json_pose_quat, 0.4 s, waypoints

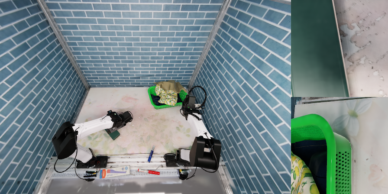R 358 -401 175, 67 -34 -65, -73 -15 -67, 55. L 230 172 99, 37 34 -86, 55 -83 -8, 93. Camera -142 -50 879, 65 -2 -76, -2 -100 1
{"right": {"position": [0.358, -0.401, 0.175], "rotation": [0.127, -0.647, 0.639, -0.395], "gripper": 0.055}, "left": {"position": [0.230, 0.172, 0.099], "rotation": [0.114, -0.927, -0.269, -0.234], "gripper": 0.093}}

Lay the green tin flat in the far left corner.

{"left": {"position": [0.222, 0.198, 0.109], "rotation": [0.132, -0.888, -0.331, -0.291], "gripper": 0.094}}
